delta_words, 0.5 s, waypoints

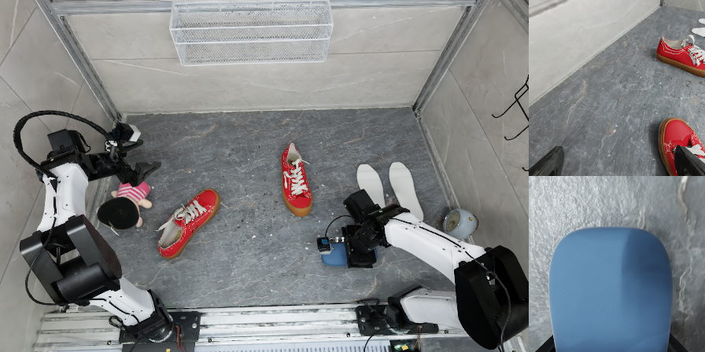R 236 875 282, -15 99 0, -3 -1 100, 67. L -317 676 490, 66 44 61, 65 8 -76, 88. Camera 900, 0 85 53, 100 1 0

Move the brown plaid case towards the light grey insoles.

R down 4 near 1 tipaway 0 close 3 L tipaway 0 open 1
